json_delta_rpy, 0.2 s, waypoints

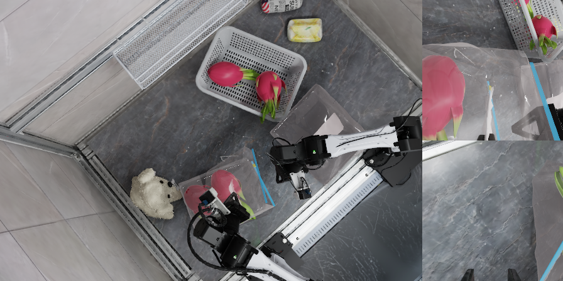R 174 88 92, -21 46 -86, 44 83 34, 28. L 247 260 210, 46 -60 -66, -10 -77 63, 2. Camera 305 304 1351, 11 -9 -99, -65 -76 0

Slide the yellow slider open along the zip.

{"right": {"position": {"x": -9.5, "y": -11.3, "z": 17.7}, "rotation": {"roll": -0.4, "pitch": -4.5, "yaw": 6.4}}, "left": {"position": {"x": 10.1, "y": 19.7, "z": 23.6}, "rotation": {"roll": -7.6, "pitch": 0.0, "yaw": -0.4}, "grip": 0.00}}
